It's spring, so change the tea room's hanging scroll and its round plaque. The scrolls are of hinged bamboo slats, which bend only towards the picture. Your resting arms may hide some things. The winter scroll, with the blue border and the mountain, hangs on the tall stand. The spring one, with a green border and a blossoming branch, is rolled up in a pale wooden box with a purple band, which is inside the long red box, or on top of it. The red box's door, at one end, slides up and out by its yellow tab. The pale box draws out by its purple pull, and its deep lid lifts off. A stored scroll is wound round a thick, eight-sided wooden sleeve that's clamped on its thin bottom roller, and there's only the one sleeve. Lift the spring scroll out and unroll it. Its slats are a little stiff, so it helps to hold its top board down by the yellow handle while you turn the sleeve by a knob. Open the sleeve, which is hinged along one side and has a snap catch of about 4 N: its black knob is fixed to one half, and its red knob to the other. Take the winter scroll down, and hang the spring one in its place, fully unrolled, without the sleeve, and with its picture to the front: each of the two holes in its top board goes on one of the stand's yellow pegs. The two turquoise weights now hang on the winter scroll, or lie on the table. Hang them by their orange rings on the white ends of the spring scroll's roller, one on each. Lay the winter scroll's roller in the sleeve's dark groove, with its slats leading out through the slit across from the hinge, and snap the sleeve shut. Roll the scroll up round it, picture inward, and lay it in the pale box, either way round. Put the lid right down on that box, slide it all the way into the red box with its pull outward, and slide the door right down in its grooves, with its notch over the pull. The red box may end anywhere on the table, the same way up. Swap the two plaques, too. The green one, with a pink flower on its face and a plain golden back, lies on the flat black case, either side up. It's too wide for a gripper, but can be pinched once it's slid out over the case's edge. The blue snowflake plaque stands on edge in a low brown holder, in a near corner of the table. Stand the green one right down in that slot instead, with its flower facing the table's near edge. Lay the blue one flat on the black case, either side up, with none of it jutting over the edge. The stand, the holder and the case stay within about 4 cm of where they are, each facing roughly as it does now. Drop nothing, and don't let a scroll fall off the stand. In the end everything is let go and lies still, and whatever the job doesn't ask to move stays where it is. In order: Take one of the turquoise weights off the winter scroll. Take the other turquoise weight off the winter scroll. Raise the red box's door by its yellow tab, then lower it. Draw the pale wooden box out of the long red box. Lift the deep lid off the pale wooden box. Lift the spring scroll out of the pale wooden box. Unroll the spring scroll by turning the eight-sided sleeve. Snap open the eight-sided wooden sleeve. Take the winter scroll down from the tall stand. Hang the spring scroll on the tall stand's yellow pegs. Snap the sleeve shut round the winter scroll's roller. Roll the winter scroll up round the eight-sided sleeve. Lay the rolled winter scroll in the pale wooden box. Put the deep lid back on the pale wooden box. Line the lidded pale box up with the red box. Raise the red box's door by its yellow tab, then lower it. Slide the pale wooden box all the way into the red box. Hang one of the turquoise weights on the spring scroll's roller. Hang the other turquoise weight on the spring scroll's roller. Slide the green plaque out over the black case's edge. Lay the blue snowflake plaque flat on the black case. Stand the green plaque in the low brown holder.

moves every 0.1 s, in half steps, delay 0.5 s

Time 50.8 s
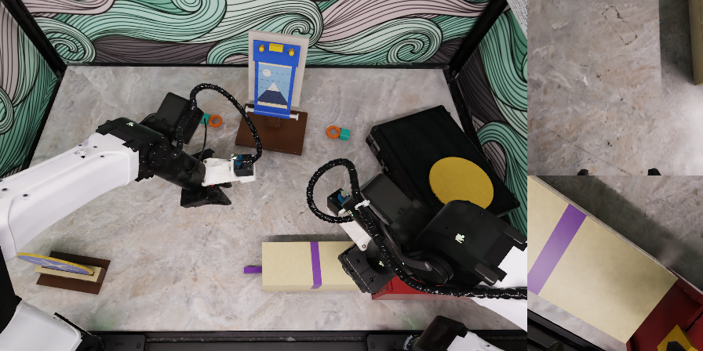C562 R539643287489598517577498564058 L483651320554584502501502400035

R426500503503440513524
R426500503503440515513
R440494502503454515507
R445492501503458515500
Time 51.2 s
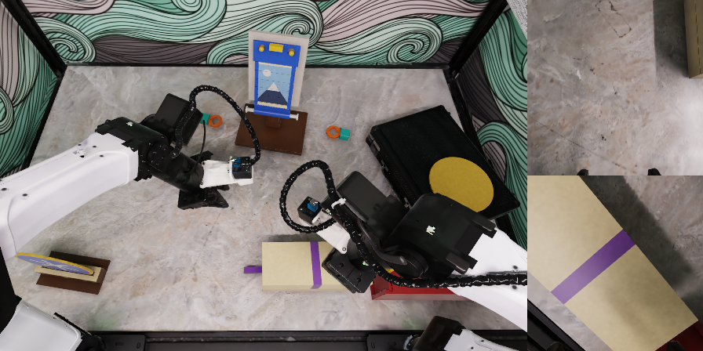C562 R531644287485598513557498582069 L482652319553585500500500400035

R447490501503462515500 L504498501
R447494499501462513500
R453492500501470513500
R457490499501472513500
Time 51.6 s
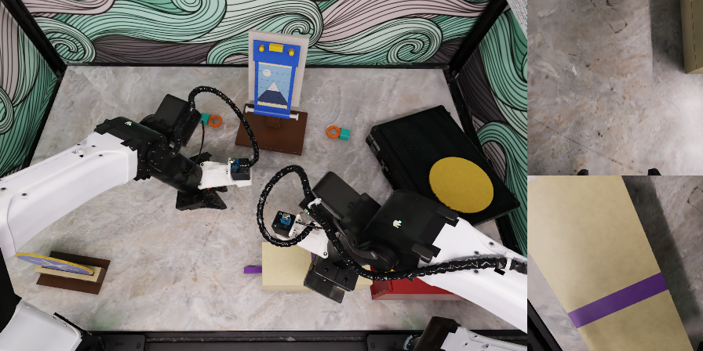C562 R524648287482598508535499594093 L481652318553585499499500400035

R459488500501472513500
R460490498499472512500
R458492497499472512500
R460494498499472512500
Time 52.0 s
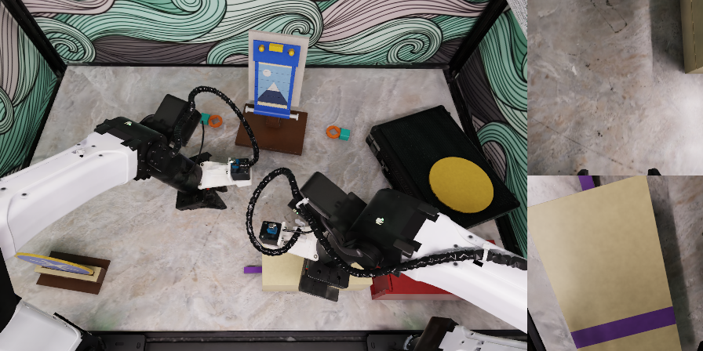C562 R520649287480598506520498598093 L481652318553585499499500400035

R464490497499478512500
R468486497498484510500
R472482496498490510500
R474482497498492510500
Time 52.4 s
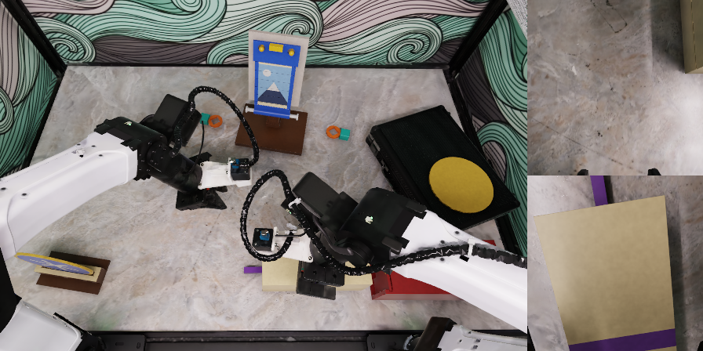C562 R518650287479598504511498599093 L481652318553585499499500400035

R478484495498492510500
R478484495498494510500
R482486496498494508500
R486492497497496505500
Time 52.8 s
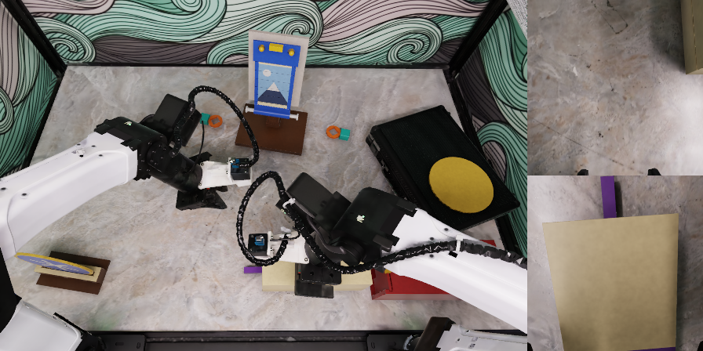C562 R516651287478598503503498600093 L481652318553585499499500400035

R494496499
hold
hold
hold
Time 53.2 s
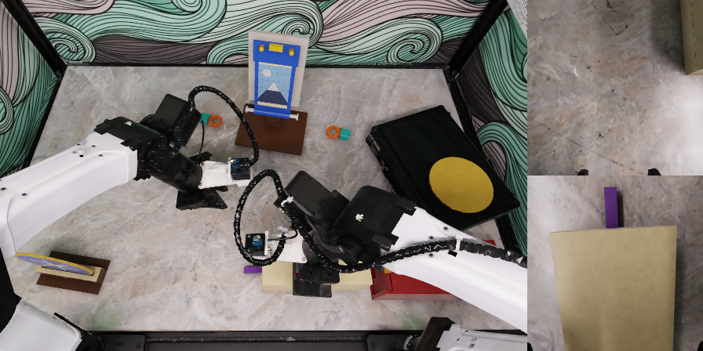C562 R514650287475597502501498600093 L481652318553585499499500400035

hold
R501524506500498500500
R498542508500496500500
R499542506
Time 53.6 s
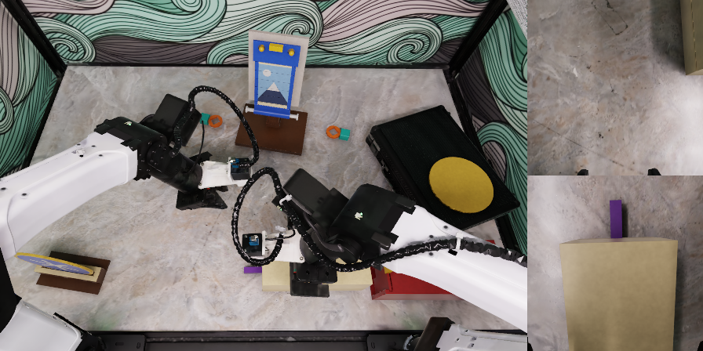C562 R513649286474596501499499600093 L481652318553585499499500400035

R504534503
R504518503
R502520500
R502528498
R503536496
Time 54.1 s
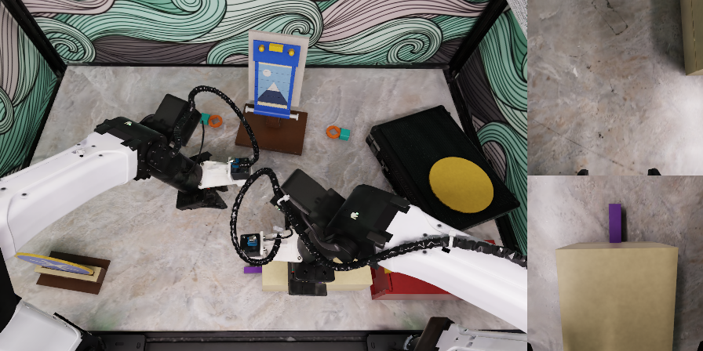C562 R512653287474597500497499600093 L481652318553585499499500400035

R503538495
R501538496
R501536496
R501534496
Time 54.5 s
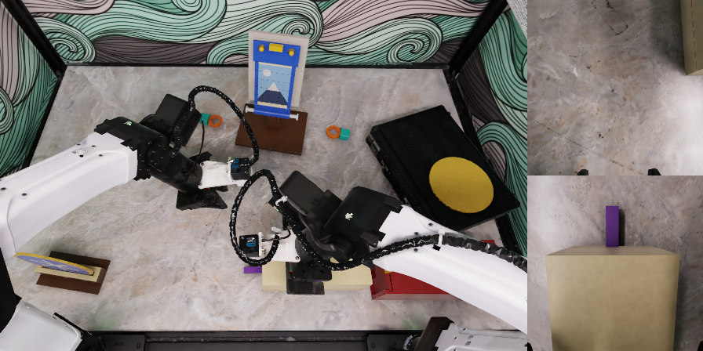C562 R511654288473596501497498600093 L481652318553585499499500400035

R501532494
R499532494
R499532494
R502530492
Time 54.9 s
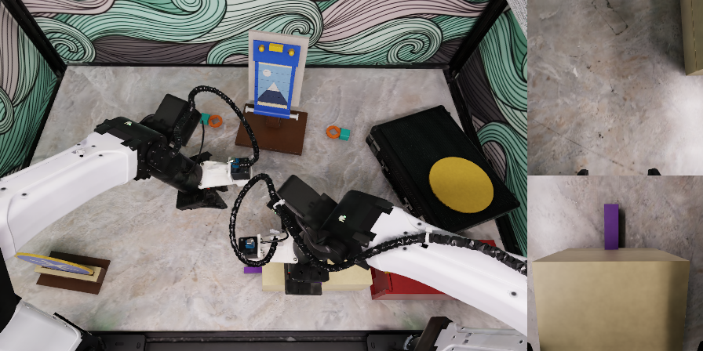C562 R511657288473596501497499600093 L481652318553585499499500400035

R504524493
R506518493
R508516493
R510516492
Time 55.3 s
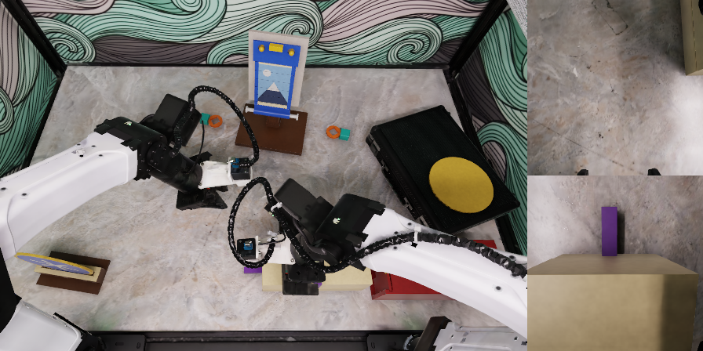C562 R510661288473596501496498600093 L481652318553585499499500400035

R510516492
R510512492
R505506497500502498460
R502504498500500498460
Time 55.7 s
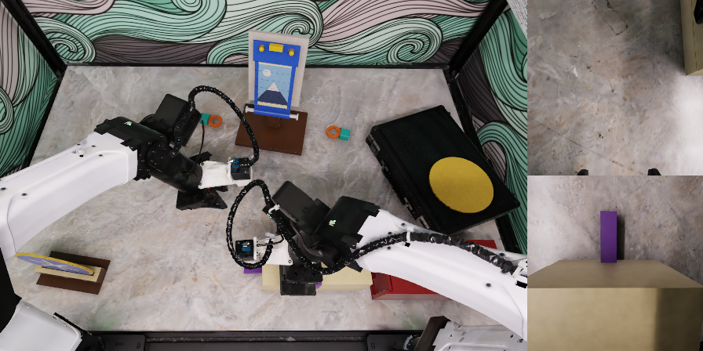C562 R509662289472596501496498600093 L481652318553585499499500400035

R502502500500500498460
R502500500500500498460
R502502500500500498460
hold
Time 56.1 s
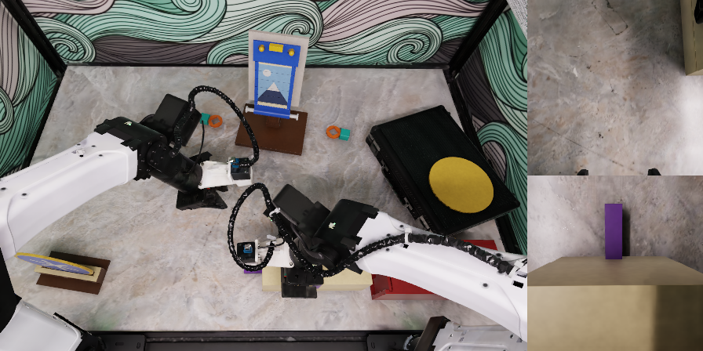C562 R510664287473596500497499600088 L481652318553585499499500400035

hold
hold
hold
R509492494
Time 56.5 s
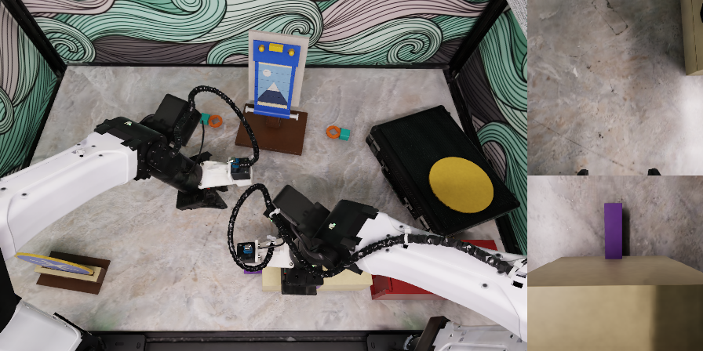C562 R510664287473596500497499600082 L481652318553585499499500400035

R517482489
R517452487
R519424486
R517428489
R509414494
R505408497
R502420498
R500410502503500505490
R504406499
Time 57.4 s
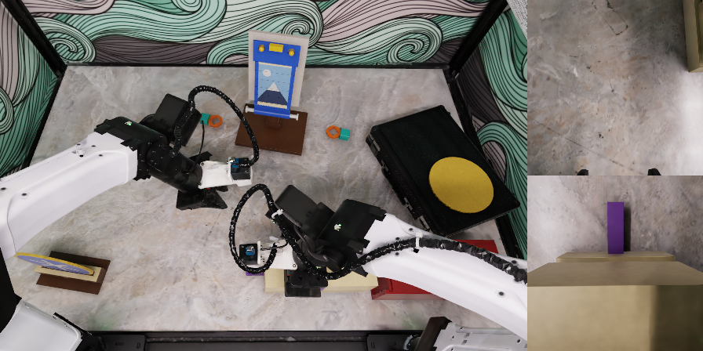C562 R512658286475597500497499600082 L481652318553585499499500400035

R502416500
R533436501
R568462498
R578470496
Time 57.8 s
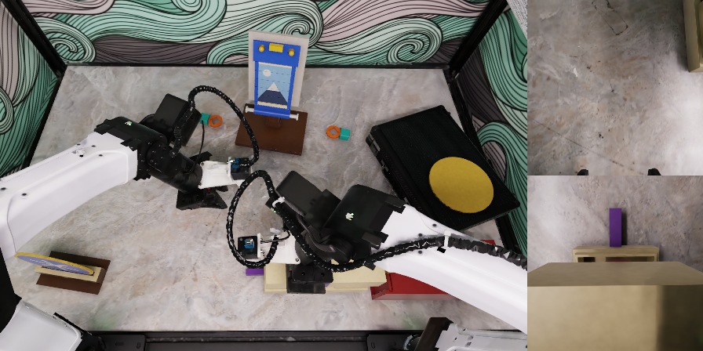C562 R512649286475597500497499600082 L481652318553585499499500400035

R588480492
R586490487499494504490
R589494486499494504490
R587494484499492504490 L508502481500498508500
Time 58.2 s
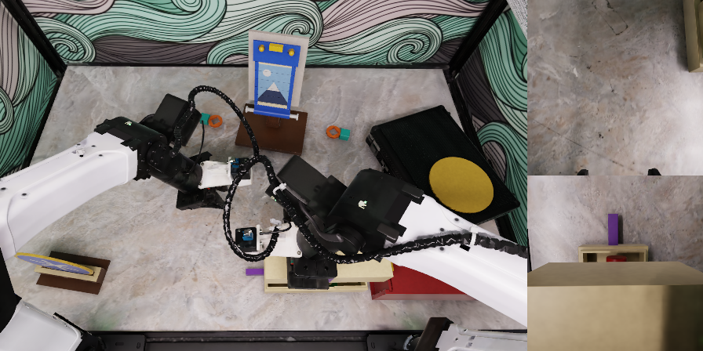C562 R514640287475597501498498600082 L481652318553585499499500400035

R583492483499490506490 L518504461499498514500
R581494482499488506490 L524506446500498520500
R583494483499488504490 L524504436501496523500
R584496481499486504490 L519502430502492527500
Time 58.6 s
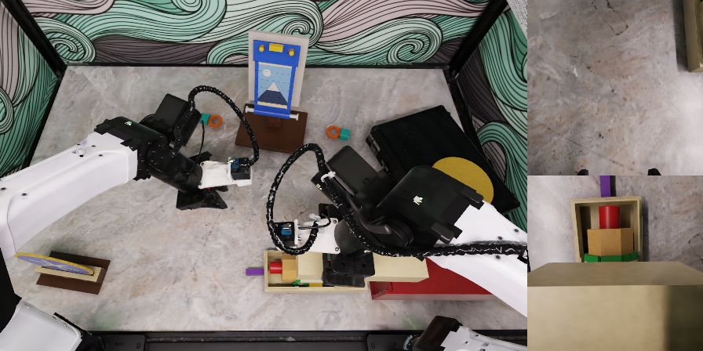C562 R529639287476597503503498600082 L481652318553585499499500400035

R579496482499486504490 L516502432502490527500
R579498484499484506490 L516504434502488529500
R577498485501482506490 L514504435502486529500
R577498485501482506490 L513502439502486529500
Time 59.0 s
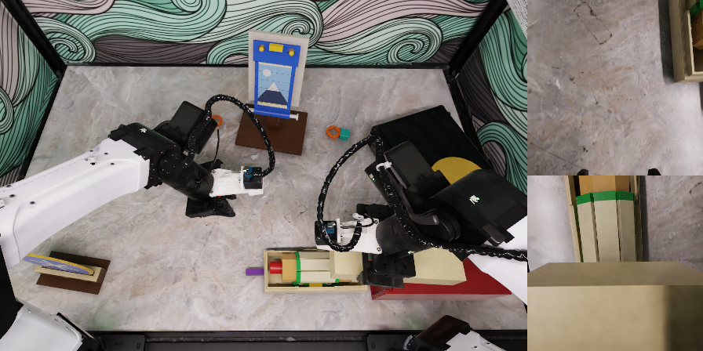C562 R544640288477597503505498600082 L487653312549587497497499400035

R571500484501480506490 L524494442504488527500
R563502485499480506490 L531490451505488526500
R552504484501480506490 L531494458505488524500
R538500485501482506490 L519506467503486525500
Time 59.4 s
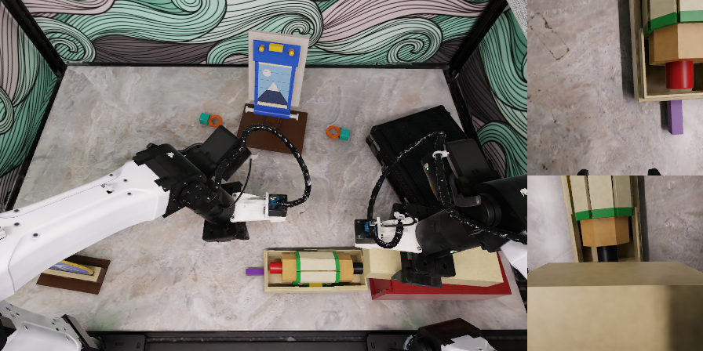C562 R559640288478597504508498600082 L494653299538592496496498400035

R519510486503484507490 L499510484504488521500
R505518487501486506490 L488508498503490515500
R499524487501490506490 L483506505504492511500
R497514495503492505490 L484504507505494507500
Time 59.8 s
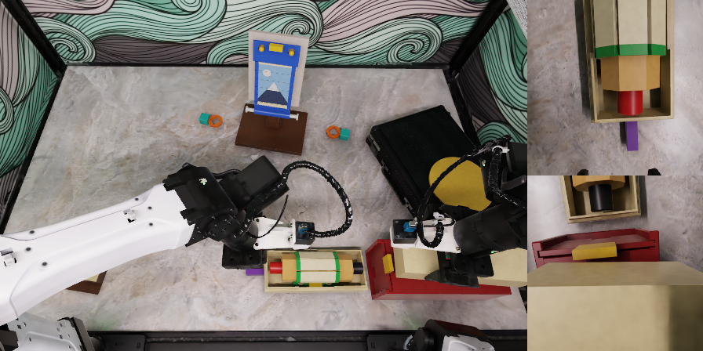C562 R572642288478597503507499600082 L502651289530595497497498400035

R498510500505496503490 L488504508505496507500
R496510501505496503490 L488504508505496505500
R496512499 L491504506505498505500
R496512497 L493502505
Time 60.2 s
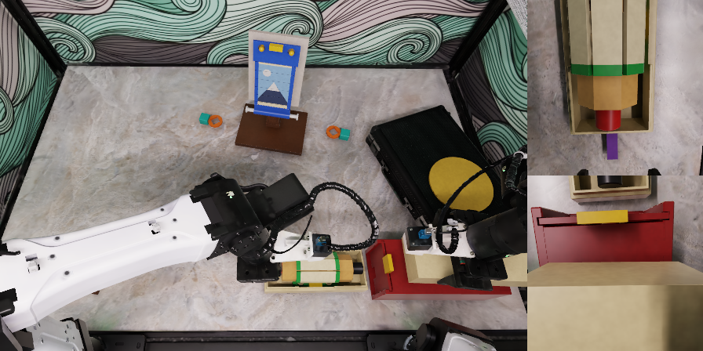C562 R575644287477597501502500600082 L503651286524597497500497400035

R496512499 L494502501
R496508497 L496502499
R496506499
R496506497
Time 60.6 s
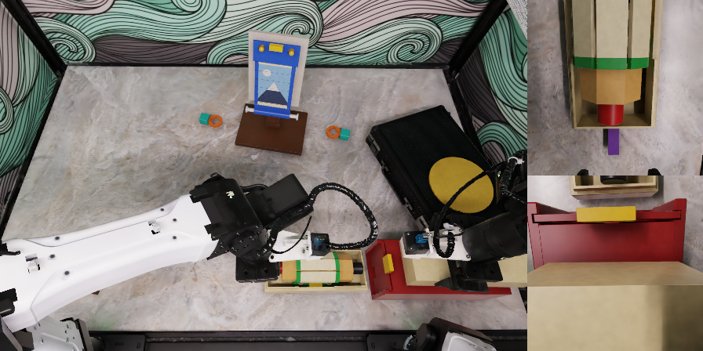C562 R576648287477597500501500600082 L502652286522598499502499400035

R496506497
R496506497
R496506499503498505514
R496506497503498505513
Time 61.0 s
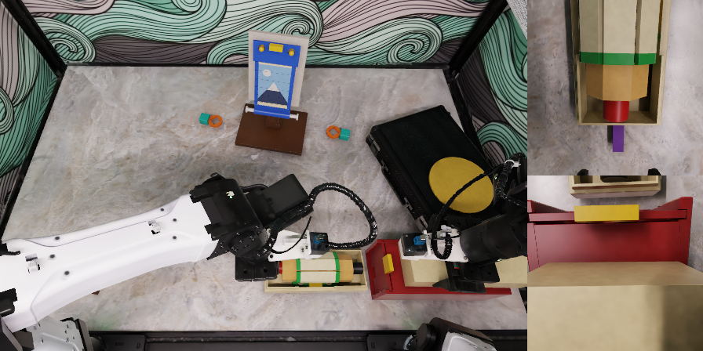C562 R576649287477597501501499600082 L502652287521598501503500400035

R496506499503498505512
R496496499
R494492501
R494492499
R496492497
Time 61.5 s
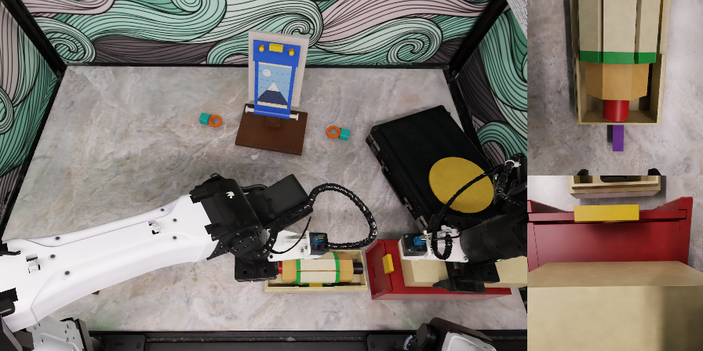C562 R576650287477597501500499600093 L502652287521598500503500400035

R498494498
R498496498
R498496498
R500496498
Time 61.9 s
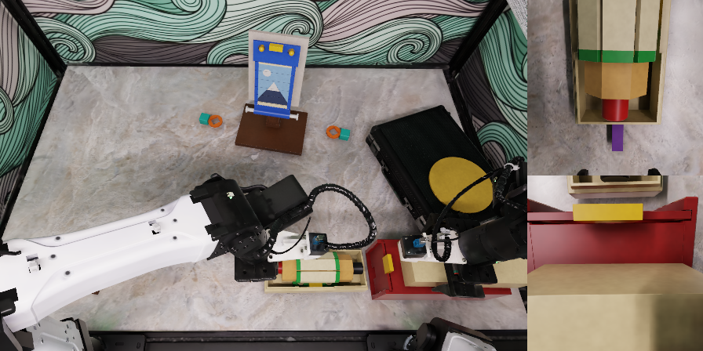C562 R576651287475597502500498600093 L502652287521598500503500400035

hold
hold
hold
hold
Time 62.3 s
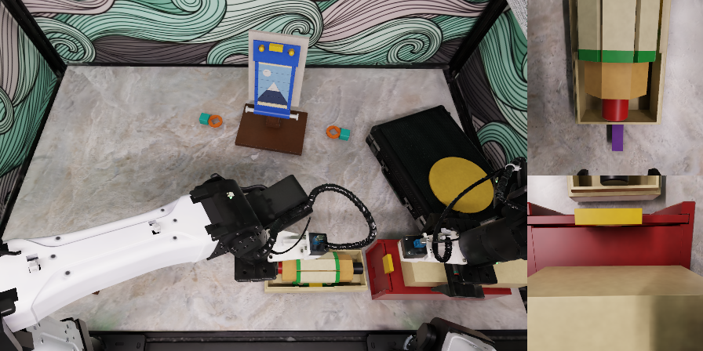C562 R575650287474597502499498600093 L502652287520598500503500400035

hold
hold
hold
L510520502
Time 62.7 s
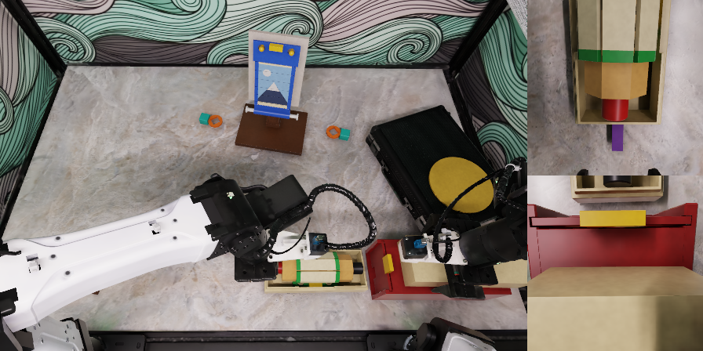C562 R575650286474597502499498600094 L502652287520598500503500400035

L520542504500504500500
L524556503
L525564505500506500500
L522562505
L517542506
L515526505
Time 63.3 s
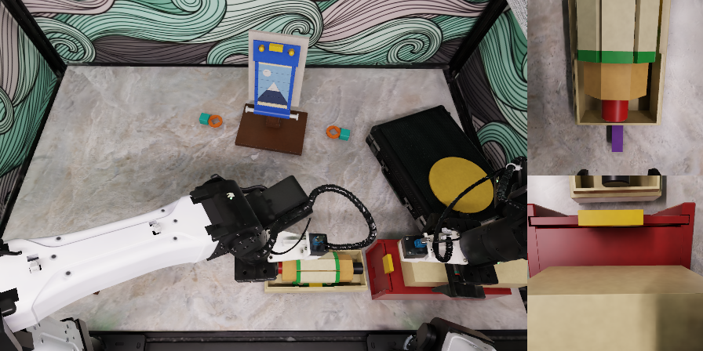C562 R575650287474597502500498600094 L502653287521598501502500400035

L511516504
L507524504
L508534502
L508540502
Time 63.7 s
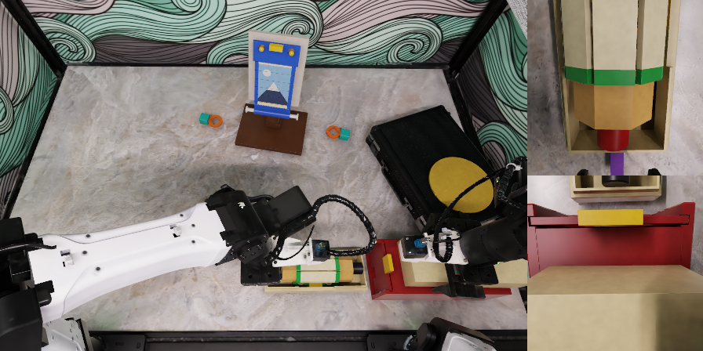C562 R575650287474597502500498600094 L504661287521598500501500400035

L506542499
L506536501
L506534501
L508534502
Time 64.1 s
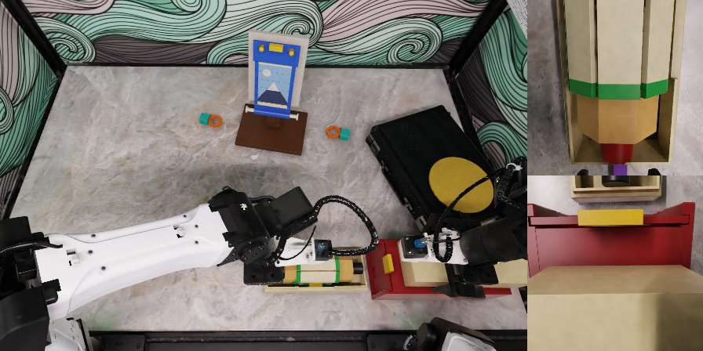C562 R575650287474597502500498600094 L505661287523597501501501400035

L506536501
L504530501
L502524500
L502520500
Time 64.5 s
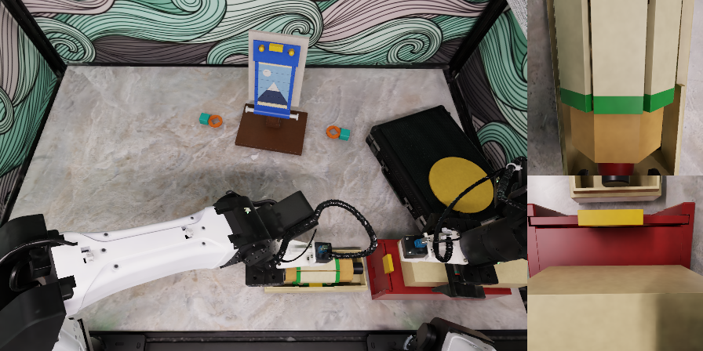C562 R575650287474597502500498600094 L506664287522597501501501400035

L500520500
L500520500
L500518500
L500512500500502502464
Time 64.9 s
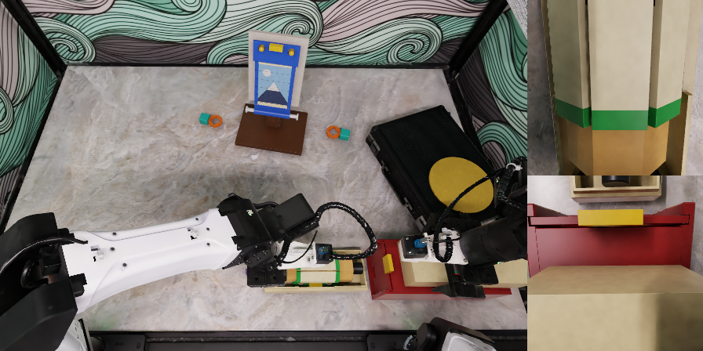C562 R575650287474597502500498600094 L507666287523597501500501400035

L500504500500502500464
L500500500500502500477
L500500500500502500477
L500500500500502500477
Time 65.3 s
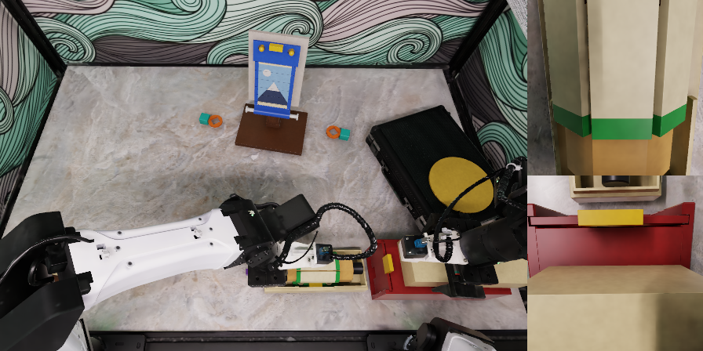C562 R575650287474597502500498600094 L507668287521598500500500400035

hold
hold
hold
hold
L498488498
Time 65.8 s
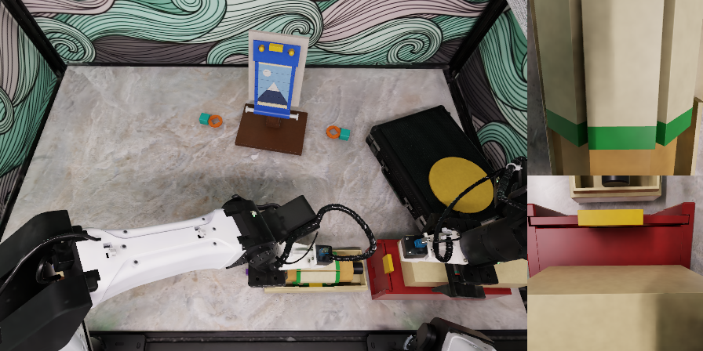C562 R575650287474597502500498600094 L507669287521598500500500400024

L495478495
L493466494
L491456492
L489426492
L489398492
L497398495503500495490
L500384502504496491490
L495378505504494489490
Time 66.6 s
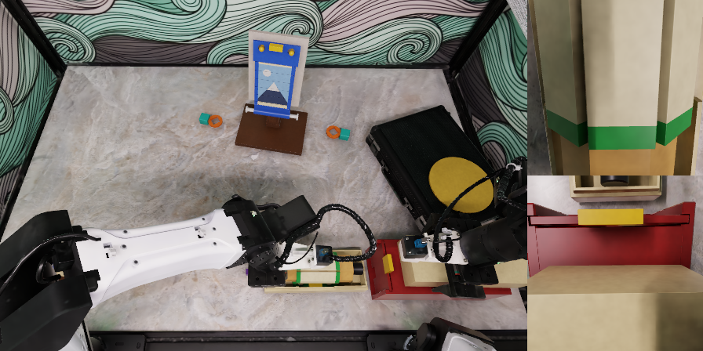C562 R575650286474597502500498600094 L507668287520598500499500400024

L494388507504492489490
L474394509506484489490
L453402511506478489490
L436404513504472491490
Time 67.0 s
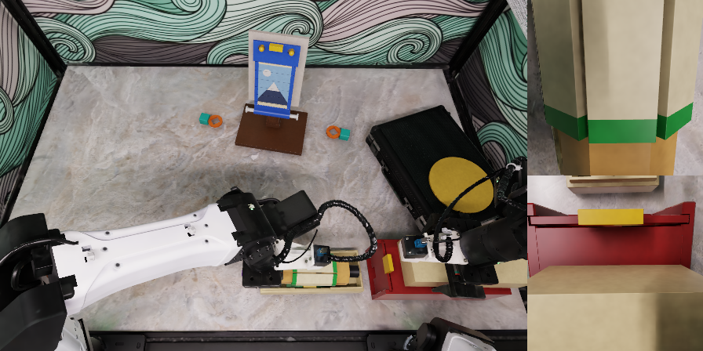C562 R575650286474597502500498600094 L503660285516599497499498400024

L423412517506466491490
L415426515504462493490
L416440513503464495490
L415466515505462495490
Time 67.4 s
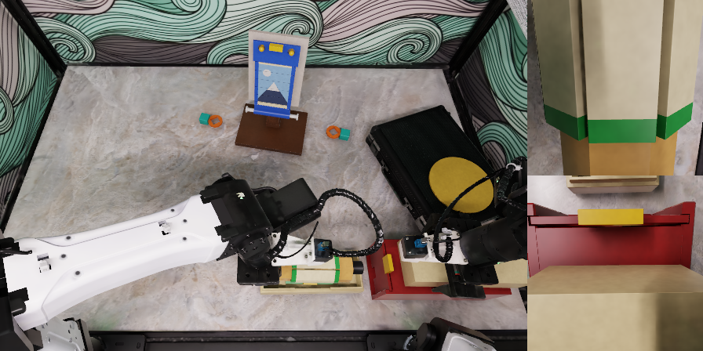C562 R575650286474597502500498600094 L501650285517599498500498400024

L417488517505462495490
L425500519507466495490
R501478496 L436512523509468494490
R504458491 L444522525512470490490
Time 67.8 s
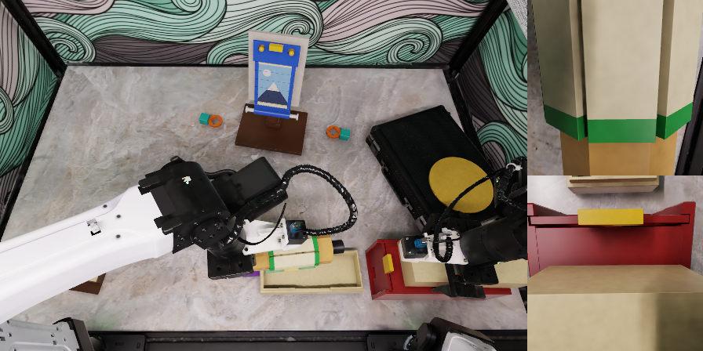C562 R575650286474597502500498600094 L488640286518598501515498401024

R505440485 L445530527513470488490
R484444490498494502496 L447532528515472489490
R461454500497488505500 L453532529517474487490
R445462511498486510500 L455534527517476487490
